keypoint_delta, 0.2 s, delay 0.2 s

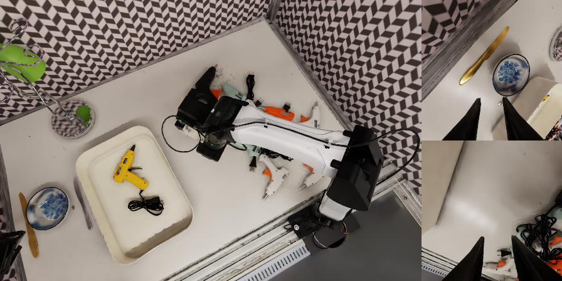R 4 653 193, -9 99 5, 44 0 90, 45. L -500 644 -65, -5 93 36, 30 -33 90, 35. Camera 750, 0 95 31, 100 0 0

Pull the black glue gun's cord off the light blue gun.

R560496532497498503490499497 L500500500501498504498501496
